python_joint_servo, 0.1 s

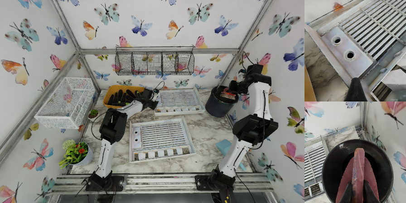R joints -23 125 137 -66 -6 -2, 504 -502 248, 58 -13 -80, -31 -95 -7, 18. L joints -26 130 99 -14 8 8, 528 18 72, 56 -44 -71, -62 -79 0, 0. Camera -53 42 802, 63 0 -77, -1 -100 0
right.servo_j([-0.401, 2.184, 2.395, -1.156, -0.104, -0.036])
right.gripper.move(0.018)
left.servo_j([-0.448, 2.277, 1.727, -0.239, 0.148, 0.135])
left.gripper.move(0.000)

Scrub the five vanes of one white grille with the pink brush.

right.servo_j([-0.396, 2.307, 2.395, -1.158, -0.121, -0.049])
right.gripper.move(0.000)
left.servo_j([-0.449, 2.284, 1.730, -0.261, 0.150, 0.132])
